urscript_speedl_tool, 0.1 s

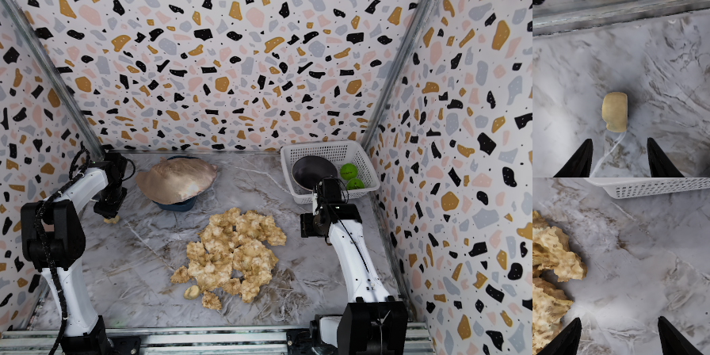R 182 765 426, -1 92 38, 100 -1 4, 66. L -508 852 531, -38 92 7, 12 -2 99, 48. Camera 930, 3 78 63, 100 -4 0

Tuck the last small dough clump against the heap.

speedl(in_tool([0.000, 0.000, 0.000, 0.00, 0.00, 0.00]), a=5) # right
rq_move(72) # right
speedl(in_tool([0.003, 0.004, 0.001, -0.05, -0.02, 0.02]), a=5) # left
rq_move(119) # left
